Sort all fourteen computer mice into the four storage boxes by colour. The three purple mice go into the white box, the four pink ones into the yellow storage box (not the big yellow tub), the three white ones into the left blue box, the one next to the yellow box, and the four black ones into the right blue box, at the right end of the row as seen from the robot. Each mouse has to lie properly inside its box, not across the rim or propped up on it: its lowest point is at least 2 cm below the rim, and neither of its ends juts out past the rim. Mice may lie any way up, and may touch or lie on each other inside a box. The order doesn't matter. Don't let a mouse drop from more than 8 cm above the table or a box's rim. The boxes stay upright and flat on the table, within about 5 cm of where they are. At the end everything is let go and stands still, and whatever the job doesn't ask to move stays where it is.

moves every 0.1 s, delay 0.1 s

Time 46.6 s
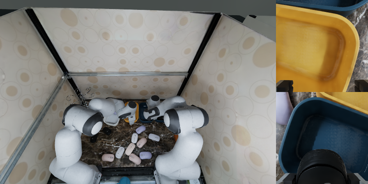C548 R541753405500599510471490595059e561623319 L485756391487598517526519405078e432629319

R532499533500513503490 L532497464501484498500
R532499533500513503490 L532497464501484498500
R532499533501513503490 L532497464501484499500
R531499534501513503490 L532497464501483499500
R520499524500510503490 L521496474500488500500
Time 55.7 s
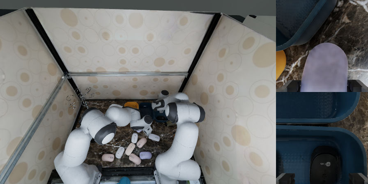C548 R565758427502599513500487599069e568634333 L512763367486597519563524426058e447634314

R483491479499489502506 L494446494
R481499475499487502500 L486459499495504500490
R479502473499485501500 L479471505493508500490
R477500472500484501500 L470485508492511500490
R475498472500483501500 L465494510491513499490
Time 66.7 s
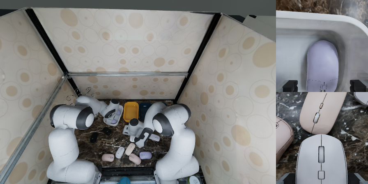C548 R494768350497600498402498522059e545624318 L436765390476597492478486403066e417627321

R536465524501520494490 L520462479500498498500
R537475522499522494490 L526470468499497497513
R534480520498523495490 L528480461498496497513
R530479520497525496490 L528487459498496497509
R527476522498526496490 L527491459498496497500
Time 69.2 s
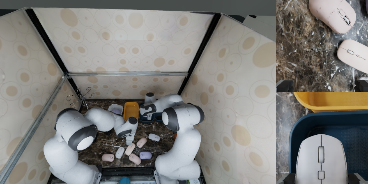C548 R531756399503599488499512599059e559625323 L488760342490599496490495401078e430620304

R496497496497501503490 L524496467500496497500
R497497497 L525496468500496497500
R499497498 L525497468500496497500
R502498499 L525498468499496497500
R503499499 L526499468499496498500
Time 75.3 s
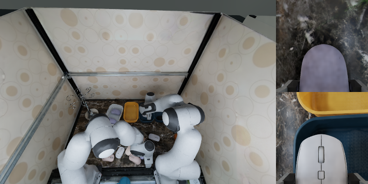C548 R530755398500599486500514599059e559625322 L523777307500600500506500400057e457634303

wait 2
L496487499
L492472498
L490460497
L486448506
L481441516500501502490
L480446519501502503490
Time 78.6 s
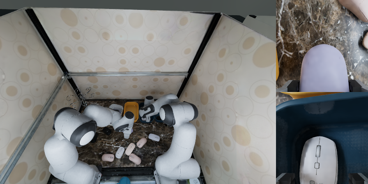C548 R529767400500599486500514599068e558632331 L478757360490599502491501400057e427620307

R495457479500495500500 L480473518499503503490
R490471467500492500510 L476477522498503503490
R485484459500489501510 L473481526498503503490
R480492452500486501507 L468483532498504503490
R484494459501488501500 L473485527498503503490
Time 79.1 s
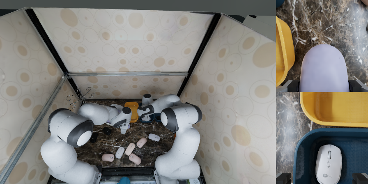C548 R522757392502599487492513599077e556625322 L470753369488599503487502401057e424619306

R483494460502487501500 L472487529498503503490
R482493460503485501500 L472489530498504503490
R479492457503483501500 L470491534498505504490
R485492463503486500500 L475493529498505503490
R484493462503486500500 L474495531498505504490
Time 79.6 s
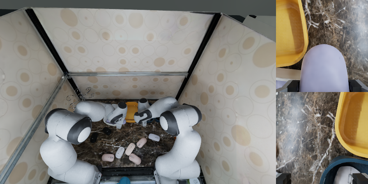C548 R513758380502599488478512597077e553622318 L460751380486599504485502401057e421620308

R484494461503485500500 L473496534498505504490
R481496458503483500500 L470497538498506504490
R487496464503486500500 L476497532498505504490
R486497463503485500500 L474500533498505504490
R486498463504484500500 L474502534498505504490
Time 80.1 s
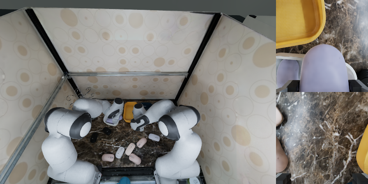C548 R504758369503599489465511593077e550620313 L451751391484599505482502402057e419622312

R483499459504483500500 L471504538498506504490
R488498467504486499500 L476502531498505503490
R487498465504485499500 L478506529498504503490
R486498465504484499500 L481510526498504503490
R491498471504487499500 L487507520498504503490
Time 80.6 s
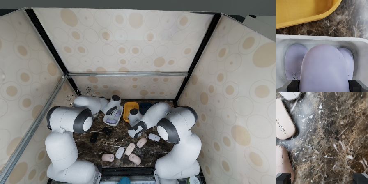C548 R495759357503600491451509587077e547619311 L442754400481598506479502402057e417625318

R488498467504486500500 L492503515498504502490
R486497465504486500500 L496499510498503501490
R482497461505484500500 L497495507498503501490
R488496468504487499500 L497493506499503501490
R487496467505487499500 L497492505499503501490
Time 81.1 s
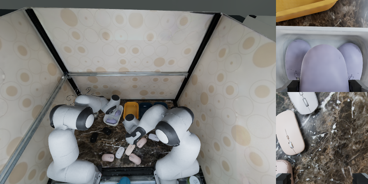C548 R486761345502600493438507578077e543619309 L441757403481598506477501403057e417628322

R486496466505487500500 L497493504
R484496464505486500500 L498494502
R488496468504488500500 L499496499
R490496471504489500500 L501497498
R493497476504490500500 L502498497
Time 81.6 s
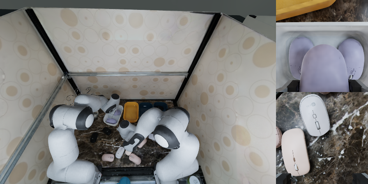C548 R478761334502600495427505569077e540619307 L440756405480598505475500403057e417628322

R495497479504491500500 L501498497
R496497481503492500500 L500498498
R498498483503493500500 L500498498
R499498486503494500500 L499498498
R500498488503495500500 L500498498
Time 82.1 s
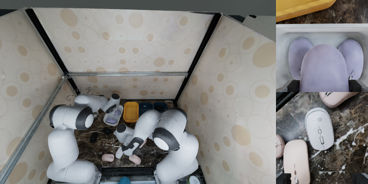C548 R474760329502600496422504563077e538619305 L440756405480598505475500403057e417627322

R500498488502495500500 L500498498
R500499489502495500500 L500499498
R500499489502495501500 L500499498
R501499491502496500500 L500500497
R503499493502497500500 L500500497
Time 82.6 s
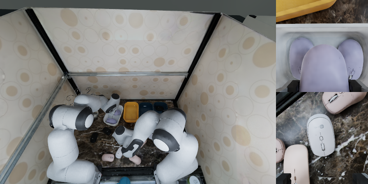C548 R472760326502600497420503560077e537619305 L440755405480598505475500403057e417627321

R504499494502498500500 L500501497
R505499495
R505499496
R505499496
R505499496
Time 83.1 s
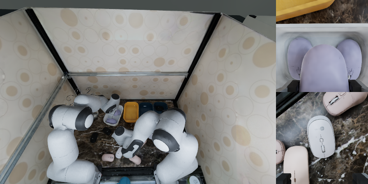C548 R472760325502600498419503559077e537619305 L440755404479598505475500403057e416627321

R505499497
R504498499
R504497502
R503497503
R502497503
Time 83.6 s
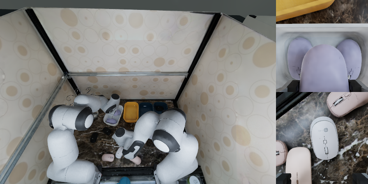C548 R473760324502600498419502558077e537619304 L440755404480598505475500403057e416627321

R501499502
hold
hold
hold
R492501490500496500500
R486502482500493501500
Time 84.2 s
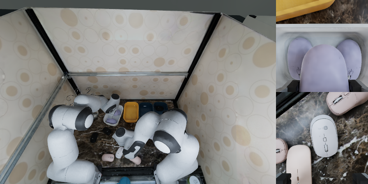C548 R473760324502600499418502558077e537618303 L440755404480598505475500403057e416627321

R481502477500492501500
R480503476500492501500
R481504479499493501500
R483504483499495501500 L500500500
R486504488498497501500
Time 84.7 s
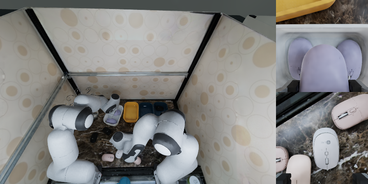C548 R469759317501600501413500549077e536618302 L440755404480598505475500403057e416627321

R486505491498497500500
R486505491498497500500
R485505491498497500500
R485505490498497500500
R485506490498498500500
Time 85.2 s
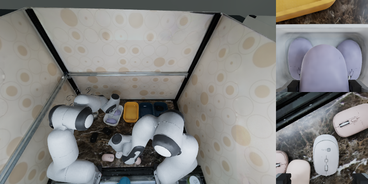C548 R467759314500600502411499546077e535618301 L440755404480598505475500403057e416627321

R486506492
R488506495
R489507497
R490507498
R491507498
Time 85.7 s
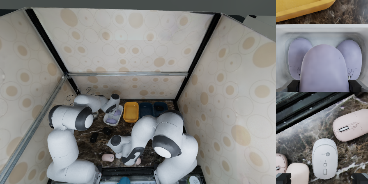C548 R466759313500600503411499545077e534618301 L440755404480598505475500403057e416627321

R491507498
R492507498
R494507499
R497506500
R499503501
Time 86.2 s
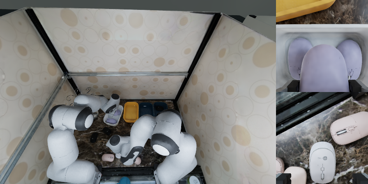C548 R464760312500600500411500545077e533620303 L440755404480598505475500403057e416627321

hold
R501498500
R501497500
R502497500
R502497500
R502497500
R502497500
R502497501
R502497500
R500503501 L500500501
R499508502
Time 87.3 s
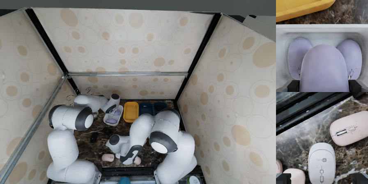C548 R463761312500600499411501545077e532621304 L440755404480598505475500403057e416627321

R497513503501502500500
R494518503
R492526502
R491532500497501502500
R491535498496501502500
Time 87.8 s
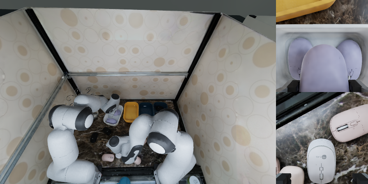C548 R464764314501600505411499545077e529622305 L440755404480598505475500403057e416627321

R493534497495501501500
R495531497495501501500
R496526497496501501500
R497522497496501502500
R498520497497501502500
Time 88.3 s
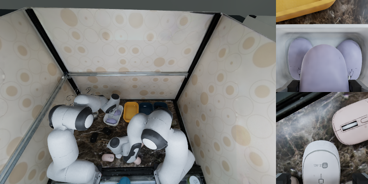C548 R464772313502600503411500546077e524626309 L440755404480598505475500403057e416627321

R498519497497501502500
R498520497497501501500
R497518497497501501500
R496515497497501501500
R495513498497501501500
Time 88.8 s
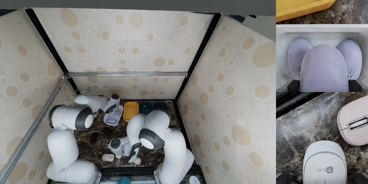C548 R465774313502600503411500546077e522628310 L440755404480598505475500403057e416627321

R495512499497501502500
R495511499497501502500
R495511499497501502500
R496511498
R497508499
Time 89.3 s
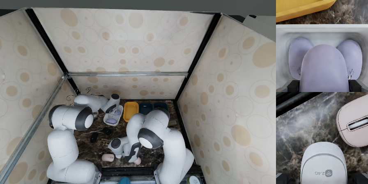C548 R464776313500600501411500546077e521629311 L440755404480598505475500403057e416627321

R498505499
hold
R500498500
R500496501
R501496500
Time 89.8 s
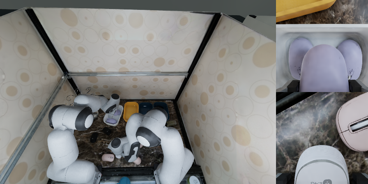C548 R463778312500600499412500547077e520631313 L440755404480598505475500403057e416627321

R501496501
R501496500
R501496501
R501496500
R501496500
R501496500
R502496500501500499460
R502497500501500499460
R503498499500500499460
R503499499500500499460
R505484498500500499460
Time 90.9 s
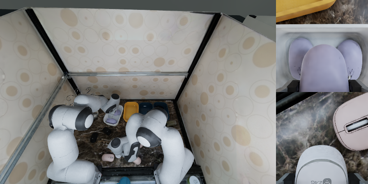C548 R463777313499600500411499546059e521630312 L440755404480598505475500403057e417627321

R507470499500500499460
R507460499
R510454511500502500490
R513454522500504500490
R513467521500503500490
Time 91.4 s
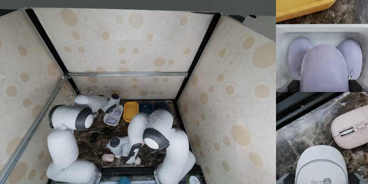C548 R464766313500600500413500549059e528624308 L440755404480598505475500403057e417627321

R516479526500504500490
R518489527500506501490
R519496530498507501490
R519499533498508502490
R518499535498508502490
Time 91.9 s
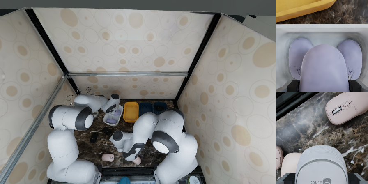C548 R470760323501600503417499556059e536619304 L440755404480598505475500403057e417627321

R518500536499508503490
R518499536499508503490
R517499536499508504490
R517499536499508504490 L501510503
R517499536500508504490 L502519507
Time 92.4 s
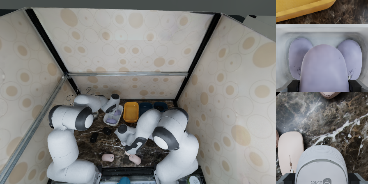C548 R477760336501600503424498565059e539619307 L440755404480598505475500403057e417628322

R517499537500509504490 L503528508
R516499537500509504490 L503533509
R515498538500508504490 L502536505
R515498539500508504490 L501535501
R514496540500508504490 L500525500
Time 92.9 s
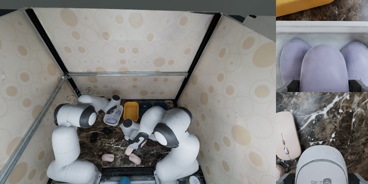C548 R485760347500600505432496574059e543619309 L440766405480598502476497403057e418632327

R514495540500508504490 L500514502503500500490
R514490539500508504490 L500504504504501500514
R514486538500508503490 L500499505504501500509
R513485534500507503490 L500483501504501500509
R511484530499507502490 L500469496504501500500
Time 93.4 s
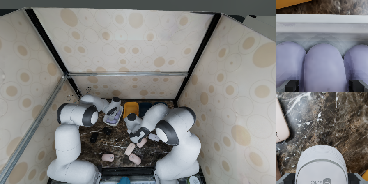C548 R491757360498600506442494581059e546619309 L440769404480598502476497403066e419634329

R509485526499506502490 L499458491503500500500
R511488528499506502490 L505457481502496500500
R513491532499506502490 L510461469500491499500
R516495536499507502490 L515473458499487498511
R517498539499508502490 L517483452499485497511
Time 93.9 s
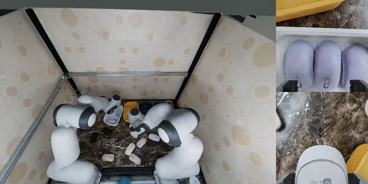C548 R496752369498600508450492586059e548618308 L444758403481598504482501402068e419629323

R518500540499508502490 L516490449499485497508
R517503541499509503490 L516493449498485497500
R516505541499509503490 L516493451499484497500
R515508541498509503490 L516493452500484497500
R515511541497509503490 L516492453500484497500
